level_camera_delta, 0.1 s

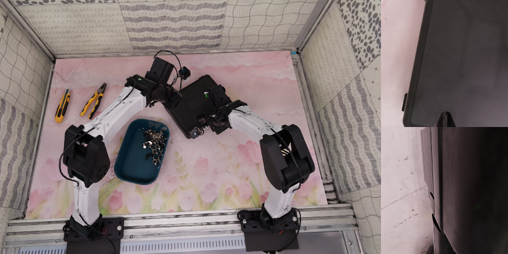R 81 893 391, -20 94 28, -54 -34 77, 23. L -55 805 451, 36 87 34, 69 0 -73, 0. Camera 924, 0 92 38, 100 0 0

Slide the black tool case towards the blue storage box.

R503501495499500499496 L500500500500500500501
